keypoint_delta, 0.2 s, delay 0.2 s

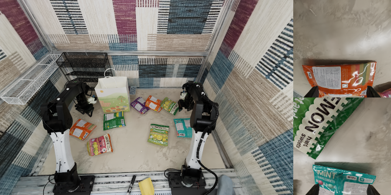R 288 717 539, -1 100 3, 100 1 6, 59. L -424 721 498, -6 99 -16, 94 0 -35, 60. Camera 807, 1 73 68, 100 -1 0

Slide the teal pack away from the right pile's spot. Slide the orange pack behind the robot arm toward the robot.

R501502498506500491497499490 L500500500495500501504500498
